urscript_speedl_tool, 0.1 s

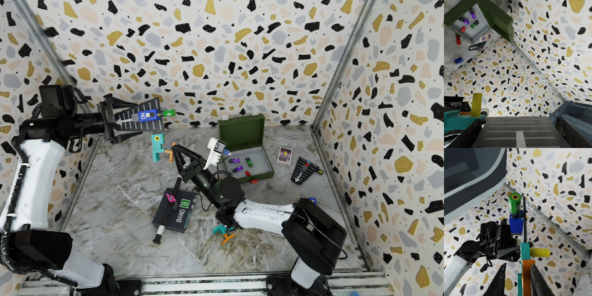R -126 500 413, -65 -48 59, 11 71 70, 27. L -258 459 493, 80 33 50, -19 -65 73, 77. Camera 884, 0 77 64, 100 0 0

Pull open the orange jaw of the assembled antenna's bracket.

speedl(in_tool([-0.005, -0.006, -0.001, 0.03, 0.01, 0.00]), a=5) # right
rq_move(178) # right
speedl(in_tool([0.000, 0.000, 0.000, 0.00, 0.00, 0.00]), a=5) # left
rq_move(158) # left
